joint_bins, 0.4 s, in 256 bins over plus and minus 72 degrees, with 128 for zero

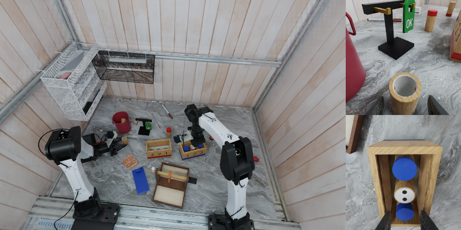R joints 27 117 101 -73 1 -82, 352 -130 110, 1 0 -100, 95 32 1, 35. L joints 23 119 37 37 69 42, 366 284 26, 58 -77 -26, -79 -61 4, 52. Camera -106 -41 880, 64 4 -77, 9 -100 2

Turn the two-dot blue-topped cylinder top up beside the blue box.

128 130 121 136 128 128 98 135 123 130 101 133 148 144
